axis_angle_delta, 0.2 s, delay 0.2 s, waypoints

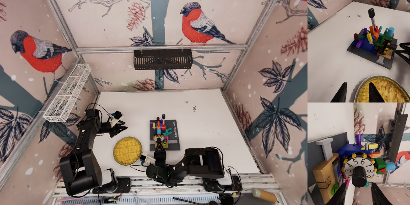R 197 35 83, 100 1 -8, 8 -1 100, 35. L 284 242 184, 38 -77 -52, -90 -44 0, 32. Camera -119 63 883, 64 0 -77, -2 -100 -1

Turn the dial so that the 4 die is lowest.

right position: 0.6 0.0 0.0; rotation: 0.36 0.93 0.00 0.8; gripper: 3.5
left position: 0.0 0.0 0.0; rotation: 0.67 -0.69 0.27 0.2; gripper: 3.2
